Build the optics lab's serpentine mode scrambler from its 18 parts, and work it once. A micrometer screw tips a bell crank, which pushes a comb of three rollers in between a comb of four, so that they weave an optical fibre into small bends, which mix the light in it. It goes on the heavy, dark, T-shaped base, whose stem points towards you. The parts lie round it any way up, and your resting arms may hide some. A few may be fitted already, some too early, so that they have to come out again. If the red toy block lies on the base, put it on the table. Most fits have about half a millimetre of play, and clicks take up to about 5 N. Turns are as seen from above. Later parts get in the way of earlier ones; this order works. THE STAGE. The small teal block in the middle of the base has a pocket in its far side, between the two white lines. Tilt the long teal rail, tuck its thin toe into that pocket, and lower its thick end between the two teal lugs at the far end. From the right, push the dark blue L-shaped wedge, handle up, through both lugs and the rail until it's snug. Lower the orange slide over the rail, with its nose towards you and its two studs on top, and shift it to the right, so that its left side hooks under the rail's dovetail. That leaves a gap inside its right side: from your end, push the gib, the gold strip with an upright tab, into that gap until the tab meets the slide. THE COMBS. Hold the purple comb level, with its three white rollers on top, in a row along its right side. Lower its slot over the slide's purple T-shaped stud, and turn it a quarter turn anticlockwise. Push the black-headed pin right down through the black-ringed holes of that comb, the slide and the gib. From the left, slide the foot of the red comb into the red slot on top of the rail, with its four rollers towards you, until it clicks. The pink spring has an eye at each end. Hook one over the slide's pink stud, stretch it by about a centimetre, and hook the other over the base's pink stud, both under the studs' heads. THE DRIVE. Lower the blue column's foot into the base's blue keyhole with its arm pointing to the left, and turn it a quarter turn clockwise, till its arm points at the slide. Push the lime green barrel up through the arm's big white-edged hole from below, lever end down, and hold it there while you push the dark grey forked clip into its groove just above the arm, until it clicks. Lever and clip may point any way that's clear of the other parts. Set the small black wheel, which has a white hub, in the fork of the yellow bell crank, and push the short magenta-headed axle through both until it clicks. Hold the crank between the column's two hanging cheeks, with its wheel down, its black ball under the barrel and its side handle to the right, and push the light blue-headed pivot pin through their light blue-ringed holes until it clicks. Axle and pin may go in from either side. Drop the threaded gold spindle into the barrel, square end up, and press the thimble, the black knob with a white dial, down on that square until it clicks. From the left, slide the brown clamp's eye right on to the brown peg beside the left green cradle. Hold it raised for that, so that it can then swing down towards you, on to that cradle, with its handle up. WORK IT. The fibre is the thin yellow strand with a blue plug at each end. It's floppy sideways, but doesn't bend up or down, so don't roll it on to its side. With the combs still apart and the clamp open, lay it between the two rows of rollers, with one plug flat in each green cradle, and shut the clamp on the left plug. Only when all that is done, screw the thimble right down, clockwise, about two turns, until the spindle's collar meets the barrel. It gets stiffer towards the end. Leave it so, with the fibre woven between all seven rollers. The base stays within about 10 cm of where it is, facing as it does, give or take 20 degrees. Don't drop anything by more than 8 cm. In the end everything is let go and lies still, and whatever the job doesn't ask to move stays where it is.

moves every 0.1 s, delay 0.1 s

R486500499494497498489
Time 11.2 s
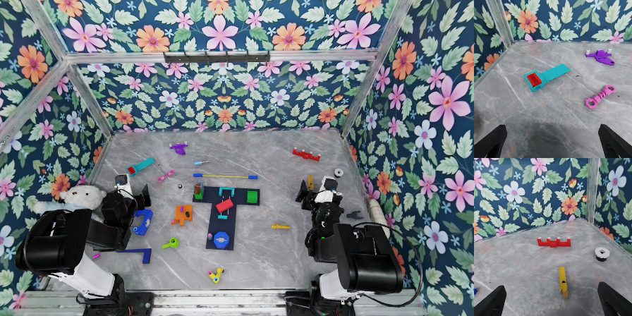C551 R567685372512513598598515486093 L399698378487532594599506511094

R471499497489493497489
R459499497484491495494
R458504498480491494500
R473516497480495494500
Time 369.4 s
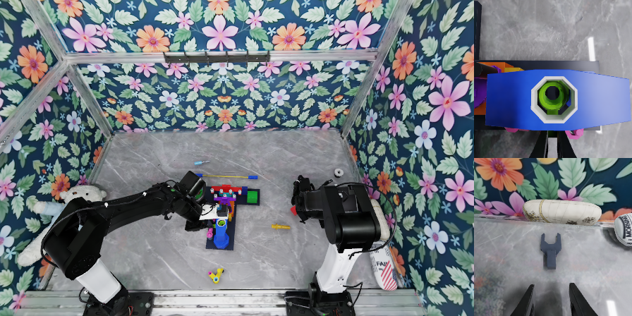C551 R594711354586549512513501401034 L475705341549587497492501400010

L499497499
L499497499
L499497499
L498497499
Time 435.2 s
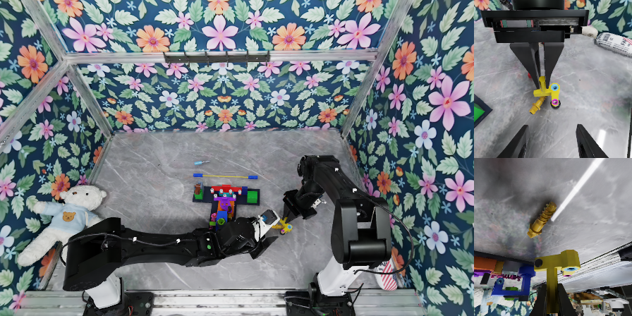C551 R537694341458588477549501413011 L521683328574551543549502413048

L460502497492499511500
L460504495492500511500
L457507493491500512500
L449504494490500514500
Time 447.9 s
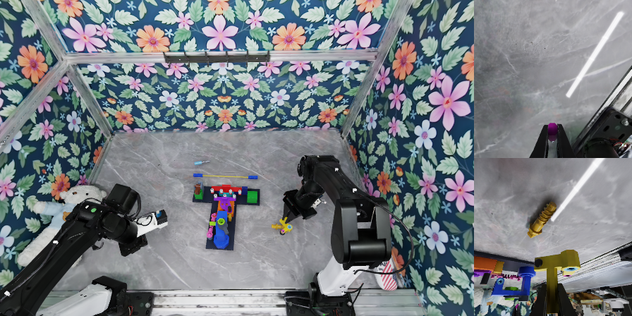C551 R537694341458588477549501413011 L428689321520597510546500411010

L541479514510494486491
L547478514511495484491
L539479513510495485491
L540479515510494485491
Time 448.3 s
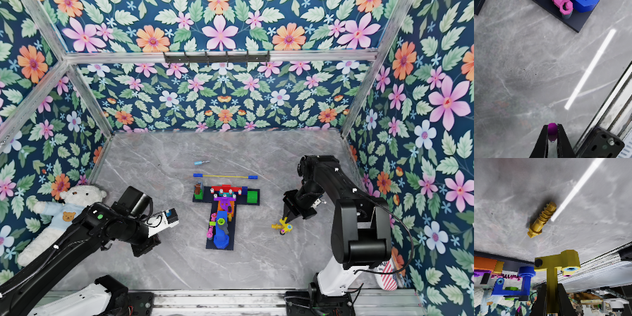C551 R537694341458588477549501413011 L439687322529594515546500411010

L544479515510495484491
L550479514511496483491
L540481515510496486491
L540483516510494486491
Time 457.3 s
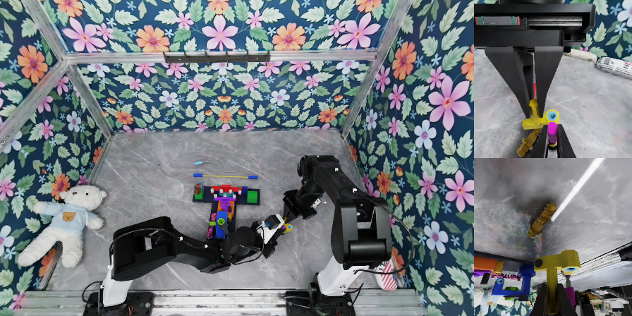C551 R537694341458588477549501413011 L535692333584524548549502413010

L498510499499500502491
L498510499
L498510499499500503491
L498513499498500503491
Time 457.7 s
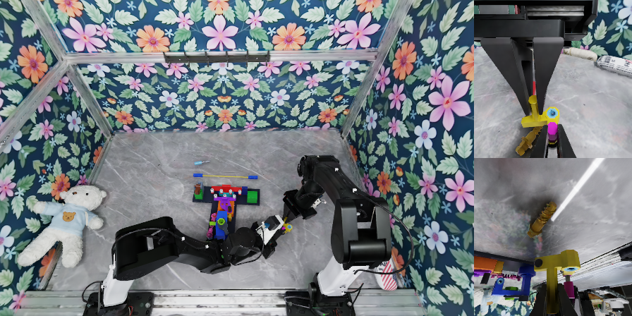C551 R537694341458588477549501413011 L535693333584524548549502413010

L497515499498500504491
L497517499498500505491
L496518499498500505491
L496518499498500505491
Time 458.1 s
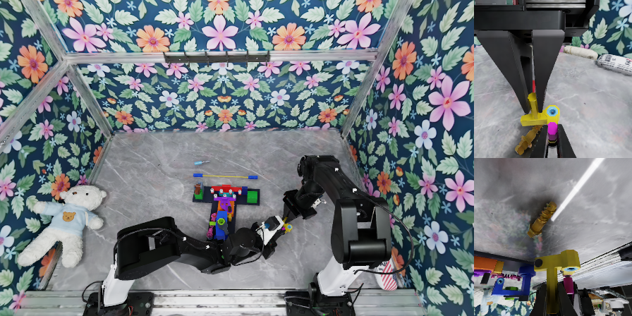C551 R537694341458588477549501413011 L535695333584524548549502413010

L496517499498500505491
L496515499498500505491
L497512499498500504491
L498509499499500503491
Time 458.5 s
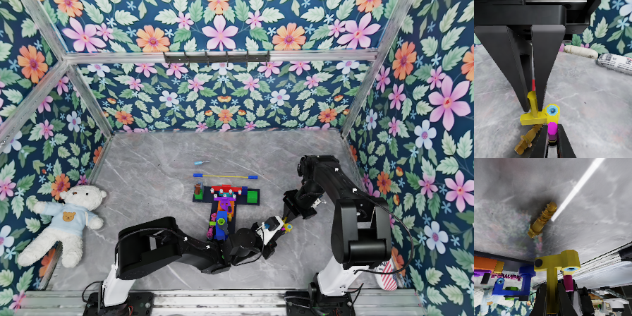C551 R537694341458588477549501413011 L535695333584524548549502413010

L498506499499500502491
L499504500499500501491
L500501500500500500491
L500500500
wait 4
L499500500500500500540
L499500500500500500540
L499501500500500500533
L500500500500500500507
hold
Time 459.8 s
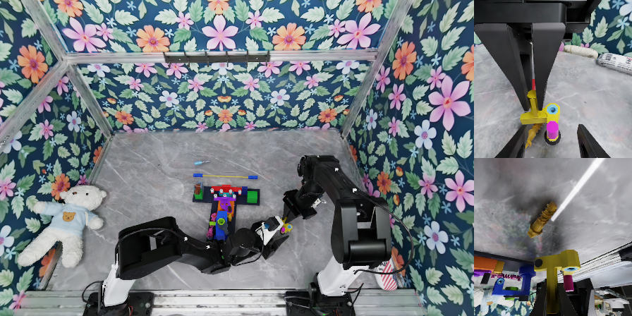C551 R537694341458588477549501413011 L535695333584524548549502413053

hold
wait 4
R500500500499500501490 L500500500493499496500
R501500500 L500501501487498492500
R500500500498500502490 L500502501481497489500
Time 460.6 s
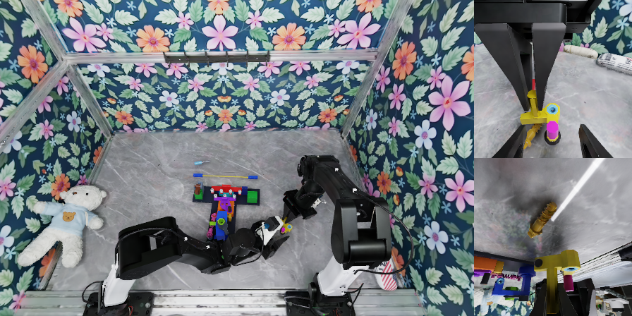C551 R537694341458588477549501413011 L535695333585524547549498413054

R500500501498500503490 L500502501478496487500
R500500502499500504490 L500503500476496486500
R500500502499500504490 L501504500476496486500
R500499501499499504490 L501504500475496486500
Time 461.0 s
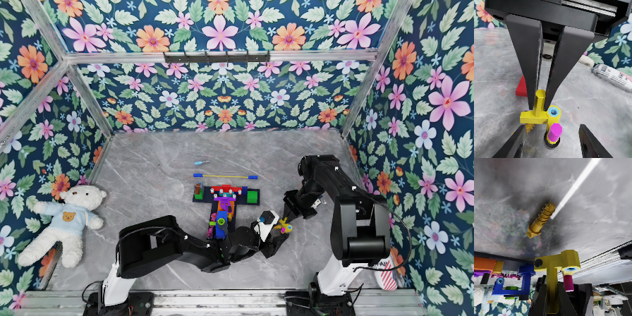C551 R537695341456586475549500413011 L535696334586523546551475418054

R499500500499499503490 L500504500475495485500
R500500500499499503490 L500503500475495485500
R500500500499500503490 L500502500475495485500
R500500500498500504490 L500503500475495485500
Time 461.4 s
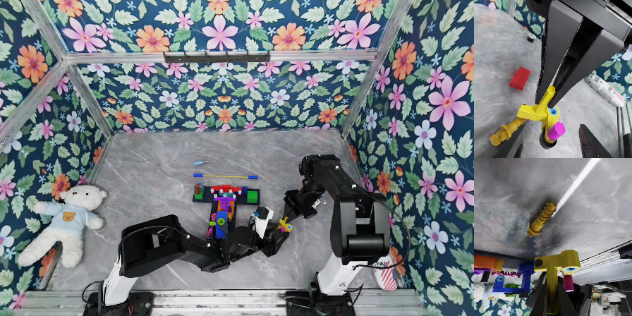C551 R537695341454585474549500413011 L535697334586523545550451428054

R500500500498500503490 L500503500475495485500
R499500500499500503490 L500504500475494485500
R499500500499500503490 L500504500476494486500
R500500500499500503491 L501503499476494486500
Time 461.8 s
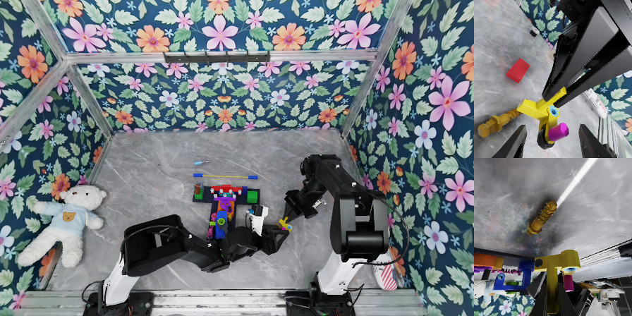C551 R537695341451583473549501413011 L535698334587521545546431444054

R501500500498500503490 L501503498476494486500
R500500500498500502490 L501503498475494485500
R500500500498500502490 L501503498475493485500
R500500500498500503490 L501503498476493486500
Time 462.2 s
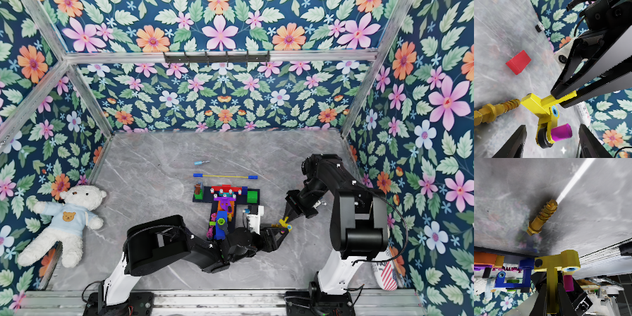C551 R537695341449581472549500413011 L535699334587520545538415464054

R500501500498500503490 L501503498476493486500
R500501500499500503490 L500502500476492486500
L500503500476491486500
R500500500499500502490 L501503499476491486500
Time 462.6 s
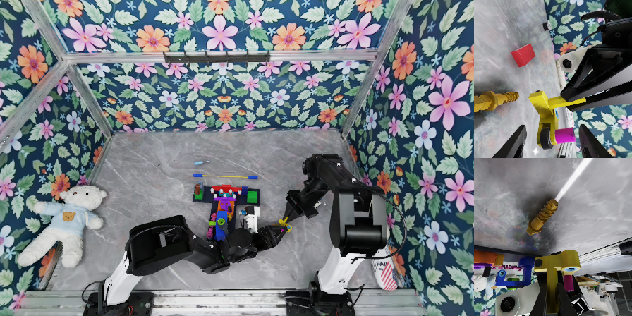C551 R537695341447580471549501413011 L535699335586520546529405486054

R500500499498500503490 L501503498476491486500
L501502498482493489500
L501500499489495493500
L501499499494497496500
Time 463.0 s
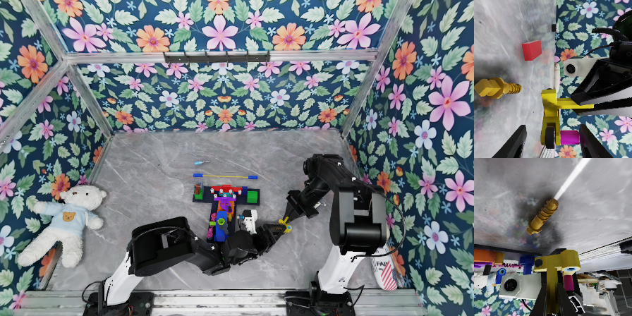C551 R537695341445578470549501413011 L534700335585520548520402505054

L501499499496498497500
L502499499498498498500
L502500499
L502500498
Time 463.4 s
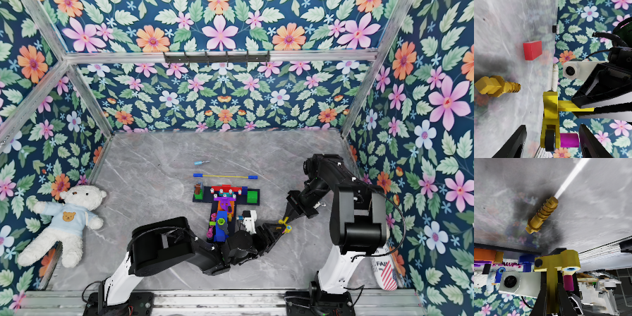C551 R537695341445578469549501413011 L534700335585519549518402507054

hold
L501498500
L501498501
L501498501
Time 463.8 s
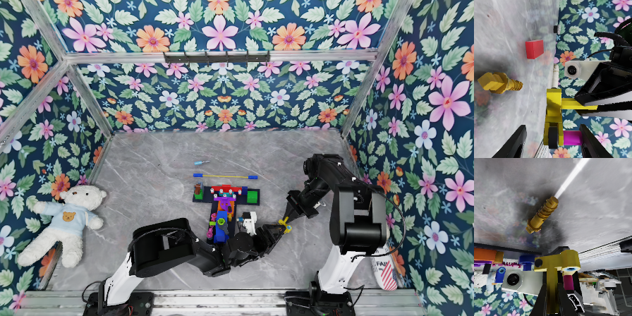C551 R537695341445578469549501413011 L535701334585519549518402508054

L501498501
hold
hold
hold
L500500500500500500473
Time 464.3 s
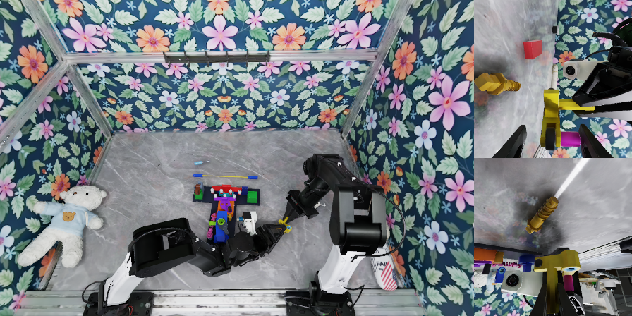C551 R537695341445578469549501413011 L535700335585519550517402508054

L500500500500500500473
L499502500500500501486
L498506500499500502493
L498505500499500502493
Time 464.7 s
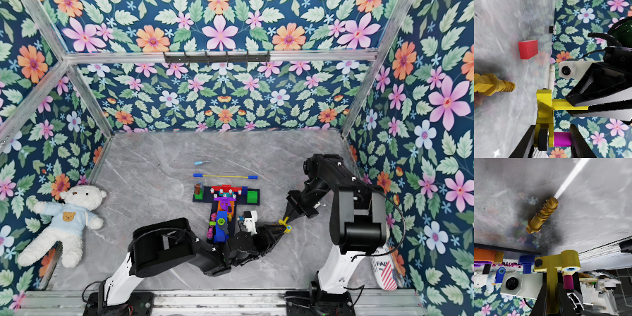C551 R537695341445578469549501413011 L535699335585517550515401507034

L499505499499500502493
L499505499
L499505499
L498505500
L498505500
L499505499
L499505499
L499505499
L499505500
L499505500
L499505500
L499505499
L499504499
L499504500
L499504500499500502518
L499504500499500502518
L499503499500500501513
L500496500
